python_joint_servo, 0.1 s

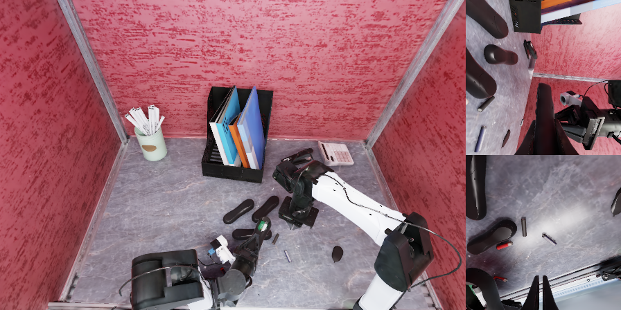R joints 35 101 87 -81 -4 65, 243 -122 147, -10 0 -100, -50 -87 5, 3. L joints -76 103 19 79 -48 -99, 206 -2 129, 88 -47 -6, 9 4 100, 20. Camera -111 81 910, 65 -1 -76, -1 -100 1
right.servo_j([0.611, 1.757, 1.521, -1.409, -0.075, 1.127])
right.gripper.move(0.003)
left.servo_j([-1.327, 1.803, 0.325, 1.380, -0.839, -1.726])
left.gripper.move(0.020)

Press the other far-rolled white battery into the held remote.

right.servo_j([0.424, 1.556, 1.310, -1.290, 0.032, 0.899])
right.gripper.move(0.023)
left.servo_j([-1.327, 1.806, 0.315, 1.291, -0.829, -1.730])
left.gripper.move(0.000)
